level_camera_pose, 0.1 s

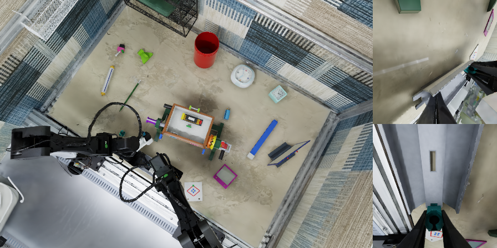R -63 1161 -23, -1 100 1, 52 0 85, 28. L -177 1170 45, 56 75 -35, 64 -66 -39, 0. Camera 1189, 0 98 18, 100 0 0
R484790244499600501552500585028 L456792261556575465564434461000

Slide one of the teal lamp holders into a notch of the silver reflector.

R483790245499600501553500585000 L455793261555576466566436461000
